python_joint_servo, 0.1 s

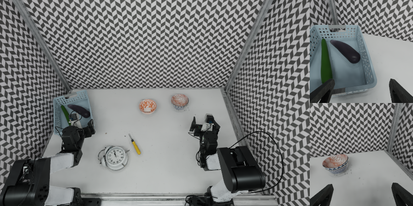R joints 4 89 15 69 12 3, 380 -313 142, 98 -14 -11, -14 -99 -2, 95. L joints 4 81 20 42 -6 -5, 381 340 119, 93 15 -33, 18 -98 6, 84. Camera -110 -52 895, 63 0 -78, -1 -100 -1
right.servo_j([0.076, 1.560, 0.256, 1.211, 0.207, 0.054])
right.gripper.move(0.095)
left.servo_j([0.062, 1.415, 0.355, 0.737, -0.105, -0.095])
left.gripper.move(0.084)

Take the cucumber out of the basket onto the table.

left.servo_j([0.187, 1.447, 0.702, -0.016, -0.139, -0.236])
left.gripper.move(0.067)
